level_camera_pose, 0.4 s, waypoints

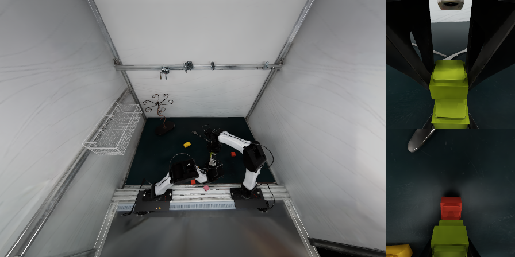R 162 803 419, 0 100 -1, 99 0 -15, 31. L 159 842 387, 15 26 95, 99 0 -16, 31. Camera 886, 0 77 64, 100 0 0
R541701355500600499599500485031 L540711347515526595599500484031

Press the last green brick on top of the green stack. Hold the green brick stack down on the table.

R541704354502600495599498485000 L540711347515526595599500485000
